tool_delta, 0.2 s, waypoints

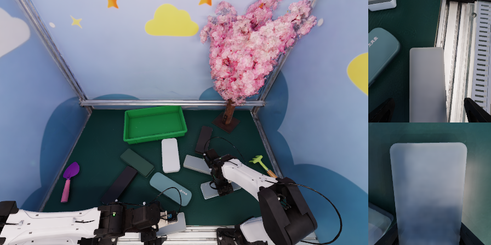R 196 781 268, 25 97 5, 26 -1 -96, 68. L -73 733 100, 53 84 9, 16 0 -99, 92. Camera 808, 1 76 65, 100 -1 0

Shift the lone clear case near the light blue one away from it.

R500499505500501500517 L475497527502498497500
